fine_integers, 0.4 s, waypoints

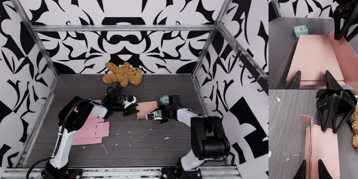R 326 -180 75, 33 65 -69, 84 14 53, 23. L 387 -84 54, 12 -94 -31, -99 -12 -1, 45. Camera -120 -52 878, 63 -2 -78, -1 -100 1
32591,-18020,7497,-16024,-22811,-11870,2257,38698,-8430,5360,15365,-13706,11234,4526

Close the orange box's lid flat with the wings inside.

32300,-18363,7188,-16247,-22770,-11553,2356,38594,-7941,4104,15817,-13606,10968,4458
